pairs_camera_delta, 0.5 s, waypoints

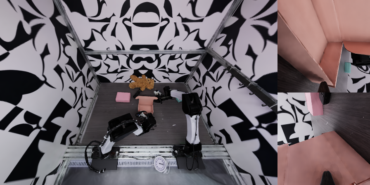R 135 83 858, -94 29 19, 34 63 70, 0. L 116 206 814, 33 -41 85, 36 -78 -51, 0. Camera 802, 0 -62 -78

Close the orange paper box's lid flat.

R: position x=-12 y=+9 z=-25 rotation rx=-0.5 ry=+2.9 rz=-9.2 | L: position x=+0 y=+0 z=+0 rotation rx=+0.1 ry=-0.1 rz=+0.0
